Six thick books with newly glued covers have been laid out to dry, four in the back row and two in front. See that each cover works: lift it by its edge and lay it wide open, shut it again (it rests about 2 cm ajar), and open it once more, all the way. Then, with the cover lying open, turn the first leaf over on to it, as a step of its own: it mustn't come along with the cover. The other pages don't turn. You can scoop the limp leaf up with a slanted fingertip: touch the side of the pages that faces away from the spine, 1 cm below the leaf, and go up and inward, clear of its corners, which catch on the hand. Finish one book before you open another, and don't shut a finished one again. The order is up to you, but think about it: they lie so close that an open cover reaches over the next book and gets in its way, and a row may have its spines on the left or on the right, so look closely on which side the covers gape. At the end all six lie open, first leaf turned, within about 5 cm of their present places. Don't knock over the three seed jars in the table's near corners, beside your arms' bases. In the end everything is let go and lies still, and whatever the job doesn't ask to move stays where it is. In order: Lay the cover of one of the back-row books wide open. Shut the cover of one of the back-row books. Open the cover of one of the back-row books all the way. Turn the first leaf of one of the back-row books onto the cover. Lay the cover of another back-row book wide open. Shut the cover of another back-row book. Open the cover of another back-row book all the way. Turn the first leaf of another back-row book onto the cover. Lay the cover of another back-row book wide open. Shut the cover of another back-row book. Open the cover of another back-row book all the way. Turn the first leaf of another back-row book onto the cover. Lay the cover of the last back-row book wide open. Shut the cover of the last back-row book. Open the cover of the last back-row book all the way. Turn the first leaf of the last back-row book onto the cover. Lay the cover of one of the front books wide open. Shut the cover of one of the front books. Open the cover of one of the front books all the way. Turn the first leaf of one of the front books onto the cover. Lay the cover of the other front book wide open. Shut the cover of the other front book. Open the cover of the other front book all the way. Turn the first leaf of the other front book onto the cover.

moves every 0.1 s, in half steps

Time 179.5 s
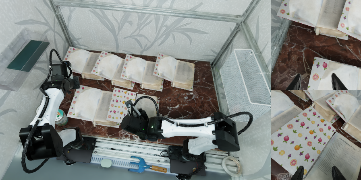C558 R501690335476559577589482542044 L414686381493577564599500511045

R577510523482526537500
R577512523482526537500
R574516525483526539500
R571518524483524539500
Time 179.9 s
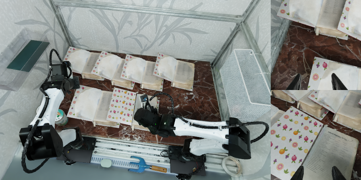C558 R514691340477561575596502528044 L414686381493577564599500511045

R568522523483524539500
R564522523484524541500
R561526522482522542500
R559530521482522542500
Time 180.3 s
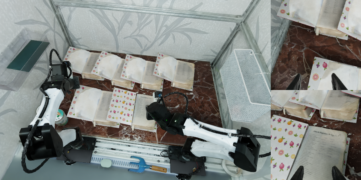C558 R526695345477563574597522512044 L414686381493577564599500511045

R553534519483522543500
R548538517483522543500
R543540517481522544500
R537536518482522546500
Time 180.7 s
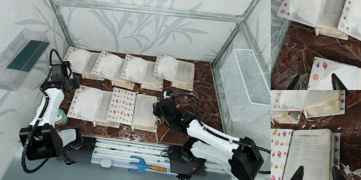C558 R536702350477566571591540493044 L414686381493577564599500511045

R529530515483522548500
R521528512485522547500
R506536504490514536500
R495542498495506522500
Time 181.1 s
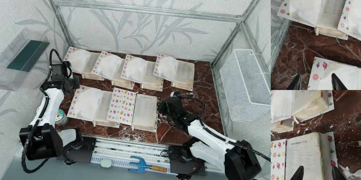C558 R541707353473567569581555478044 L414686381493577564599500511045

R488546494498500514500
R490530498502498510500
R487514495503496507500
R483504492504494505500
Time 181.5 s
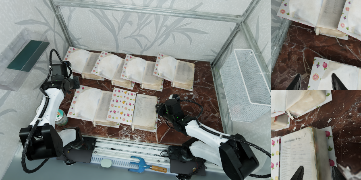C558 R540712352471567568579557477044 L414686381493577564599500511045

R483506488504492503500
R485512483500492500500
R489514481498492501500
R490514478497492499500
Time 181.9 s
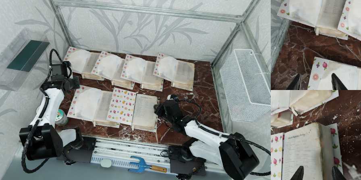C558 R537712351468567567579558481044 L414686381493577564599500511045

R491514480497492499500
R494514483
R500514487
R503514488
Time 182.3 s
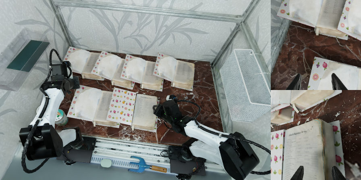C558 R536713350466567566580558482044 L414686381493577564599500511045

R503512488
R503512488
R504510489
R502508490
hold
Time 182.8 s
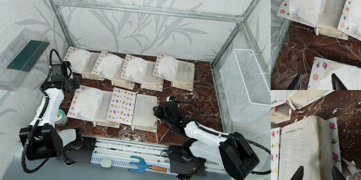C558 R536714349466568565580557481044 L414686381493577564599500511045

R499496498
R498496501
hold
hold
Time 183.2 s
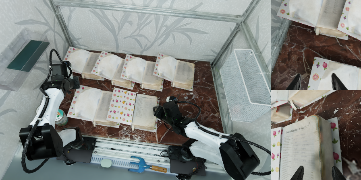C558 R536714349466567565580558482044 L414686381493577564599500511045

hold
R481500487500492500500
R460500472500482500500
R466480479500484500500
R484458494499494498500
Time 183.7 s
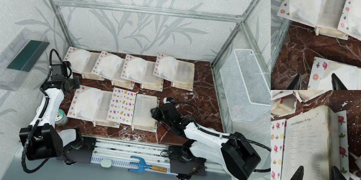C558 R532713346462568563581557488044 L414686381493577564599500511045

R487442502
R485434505
R473446504
R467460505
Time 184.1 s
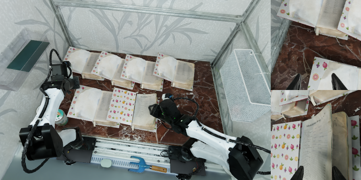C558 R527703346458566563580559492044 L414686381493577564599500511045

R453456509496504495500
R445448515496506495500
R433440518498508496500
R426440522498510496500
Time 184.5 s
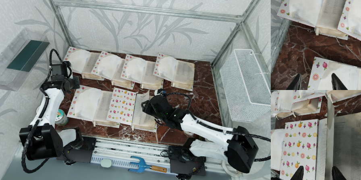C558 R515695347457566561581559493044 L414686381493577564599500511045

R426456522498512496500
R429468523497512495500
R448482520497512495500
R448488520499510494500
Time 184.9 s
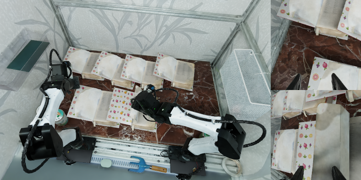C558 R501689350457567561581559492044 L414686381493577564599500511045

R449492519500510496500
R445494519500508496500
R466494516500508496500
R475488516500508496500
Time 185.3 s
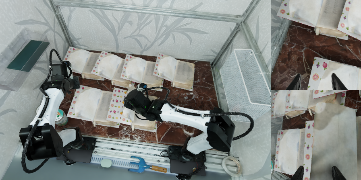C558 R492689351458567561581558491044 L414686381493577564599500511045

R481484516500508496500
R478482515500508496500
R481488511500506496500
R487494510499506494500
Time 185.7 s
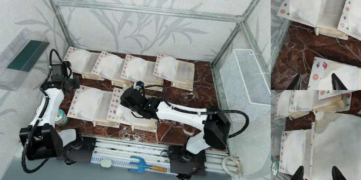C558 R488686352458567561580559491044 L414686381493577564599500511045

R492496511501506493500
R492494511501506493500
R490492511501506493500
R490492511500506496500
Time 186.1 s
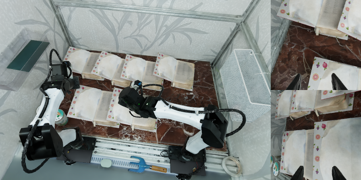C558 R486684353458567562580559491044 L414686381493577564599500511045

R495496509500506496500
R502502508499506494500
R503502507501506493500
R503502507501506493500
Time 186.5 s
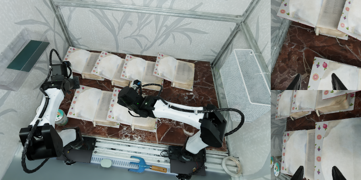C558 R485684353458567562580559490044 L414686381493577564599500511045

R503500507502506495500
R502500510500506496500
R503500507
R503502505
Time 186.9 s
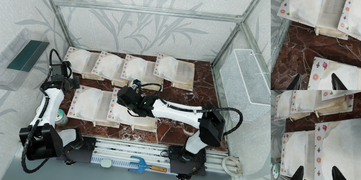C558 R485684353461567562581557489044 L414686381493577564599500511045

R504502503
R504502503
hold
hold
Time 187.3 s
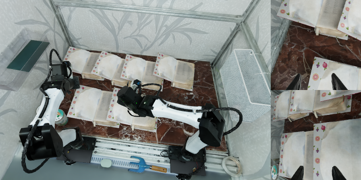C558 R485684354462568563582557488044 L414686381493577564599500511045

hold
R517488503503500488540 L500500500500500500540
R537478507504502476540 L500500500500500500540
R553472510504502467526 L500500500500500500527
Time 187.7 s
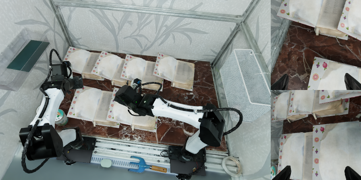C558 R487682354465569564584553488084 L414686381493577564599500511086

R567476510505502460507 L500500500500500500506
R580486511504504456500
R587490510504504456500
R567492506504502467500
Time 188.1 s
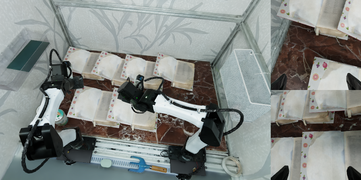C558 R495680356480573565592537487089 L414686381493577564599500511090

R562490506503500470500
R557484504505500473500
R554478508506502475500
R545478505505502482500
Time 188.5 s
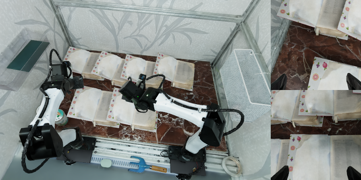C558 R502680357490575566596525487089 L414686381493577564599500511090

R539478504506500484500
R537480503506500484500
R537478503506500484500
R535476503507502486500
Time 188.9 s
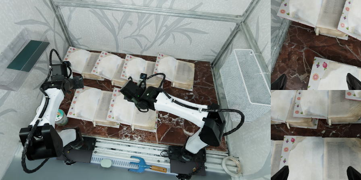C558 R505680358496575567598517487089 L414686381493577564599500511090

R536476505505502487500
R536478505505502487500
R530480503504502489500
R525484501503500492500
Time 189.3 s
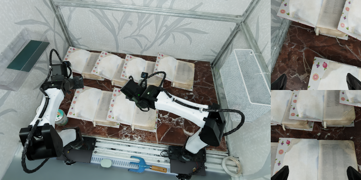C558 R508679358500574567598512486089 L414686381493577564599500511090

R518486500504500494500
R515486499
R513486500
R513486500
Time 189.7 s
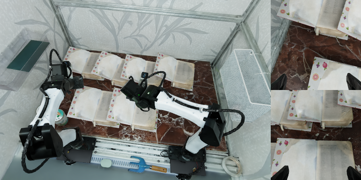C558 R509679358502574568599510486089 L414686381493577564599500511090

R511486499
R509488500
R504494500
hold
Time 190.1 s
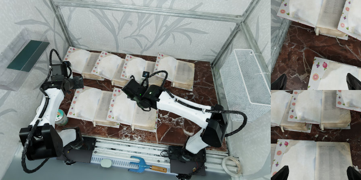C558 R510677358502573569599510486089 L414686381493577564599500511090

hold
hold
hold
hold
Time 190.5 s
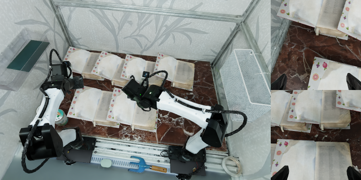C558 R510677358502573569599510486089 L414686381493577564599500511090

hold
hold
hold
hold
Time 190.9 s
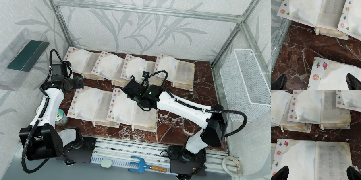C558 R510677358502573569599510486089 L414686381493577564599500511090

hold
hold
hold
hold
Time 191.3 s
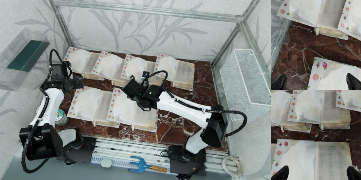C558 R510677358502573569599510486089 L414686381493577564599500511090

done
